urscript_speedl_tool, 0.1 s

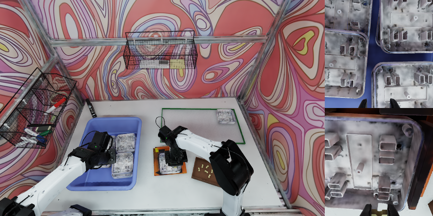R 42 815 337, -2 99 -10, 100 3 8, 16. L -277 771 364, 2 90 43, 99 -7 10, 24. Camera 873, -2 75 66, 100 3 0

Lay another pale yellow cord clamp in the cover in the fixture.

speedl(in_tool([-0.023, 0.010, 0.049, -0.13, -0.18, 0.05]), a=5) # right
rq_move(224) # right
speedl(in_tool([0.000, 0.000, 0.000, 0.00, 0.00, 0.00]), a=5) # left
rq_move(190) # left
